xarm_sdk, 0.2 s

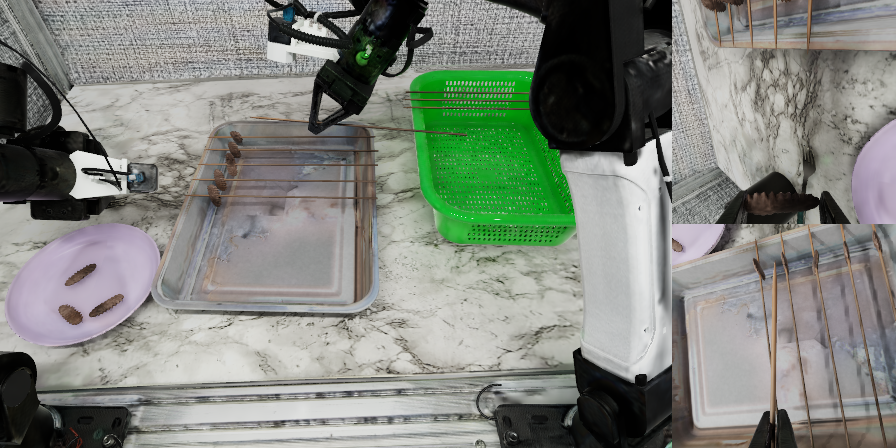R 360 -5 162, -10 56 -82, 95 -18 -24, 2. L 300 287 119, 70 -7 -71, -71 4 -71, 42. Camera -124 -39 500, 66 2 -75, 0 -100 -2
right.set_servo_cartesian([359.9, -4.6, 162.4, -163.7, -31.3, 70.5])
right.set_gripper_position(16)
left.set_servo_cartesian([299.6, 286.7, 119.0, -135.1, -1.5, -94.5])
left.set_gripper_position(386)

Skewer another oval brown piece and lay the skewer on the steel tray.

right.set_servo_cartesian([353.2, 36.2, 149.4, -161.4, -30.9, 65.9])
right.set_gripper_position(0)
left.set_servo_cartesian([333.0, 263.2, 129.9, -122.7, -3.9, -99.6])
left.set_gripper_position(377)
